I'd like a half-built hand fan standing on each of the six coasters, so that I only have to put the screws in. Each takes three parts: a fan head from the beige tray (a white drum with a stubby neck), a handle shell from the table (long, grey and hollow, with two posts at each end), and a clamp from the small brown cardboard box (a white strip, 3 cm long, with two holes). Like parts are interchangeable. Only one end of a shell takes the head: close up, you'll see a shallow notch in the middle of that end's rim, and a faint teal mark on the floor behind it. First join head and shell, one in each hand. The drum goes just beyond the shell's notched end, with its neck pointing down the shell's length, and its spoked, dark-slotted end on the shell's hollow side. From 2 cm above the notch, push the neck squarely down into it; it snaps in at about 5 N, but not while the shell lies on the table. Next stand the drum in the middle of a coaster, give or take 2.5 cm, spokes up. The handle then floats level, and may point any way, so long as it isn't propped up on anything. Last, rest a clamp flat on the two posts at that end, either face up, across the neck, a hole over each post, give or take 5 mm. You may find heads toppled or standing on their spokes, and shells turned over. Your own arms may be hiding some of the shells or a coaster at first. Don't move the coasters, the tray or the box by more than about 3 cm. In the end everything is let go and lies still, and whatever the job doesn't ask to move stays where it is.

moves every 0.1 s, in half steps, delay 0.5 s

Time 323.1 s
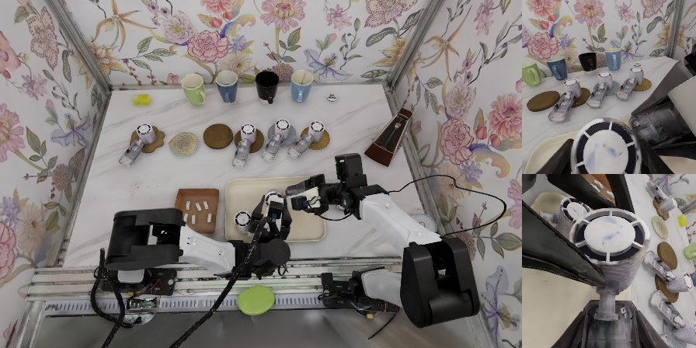C560 R517693347419553525486441579042 L506685341517509598598510482053

L494490495497490497490
L490490496498492499490
L490492496500494497490
L490488496501494498490
L491484498501494496490
L491484498501496496490
L494484498502496494490
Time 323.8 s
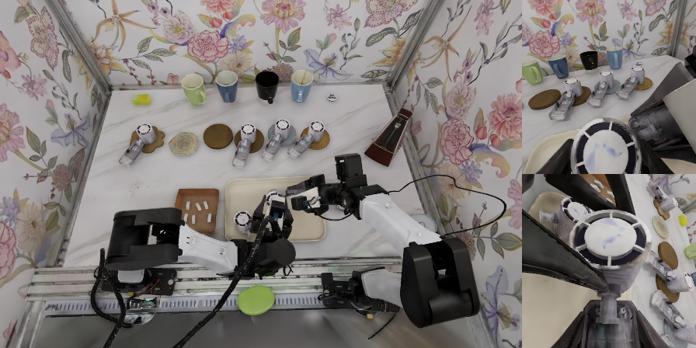C560 R517694347419554525485441580042 L506685341515511598598511484053

L496484499
L497488500
L499490502
L500494500
hold
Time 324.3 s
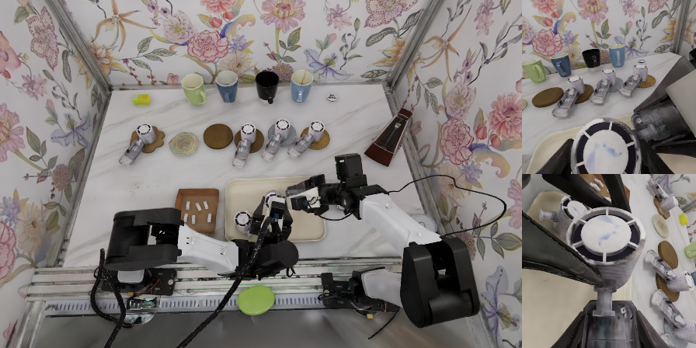C560 R517694347420554525485441580042 L505685341513511598598512486053

hold
hold
hold
hold
hold
